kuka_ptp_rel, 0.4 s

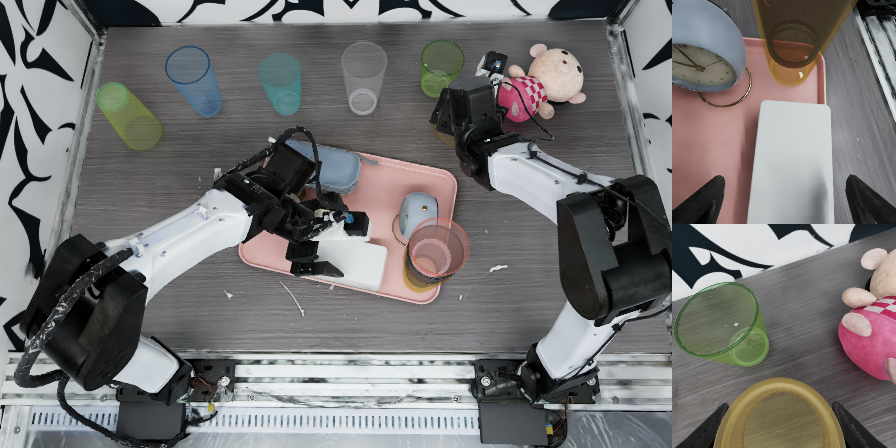R joints 18 109 63 5 21 27, 489 -214 91, 78 -13 -62, -26 -96 -12, 69. L joints -36 97 57 -32 38 57, 217 20 82, -16 -64 -76, -98 17 6, 88. Camera 2 1 873, 31 3 -95, 0 -100 -3

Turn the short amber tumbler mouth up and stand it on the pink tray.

R: PTP_REL {A1 -1.49, A2 -7.84, A3 0.02, A4 -8.47, A5 -11.44, A6 10.70}
R: GRIP(63.0)
L: PTP_REL {A1 3.09, A2 -5.04, A3 -7.19, A4 18.33, A5 7.40, A6 -19.62}
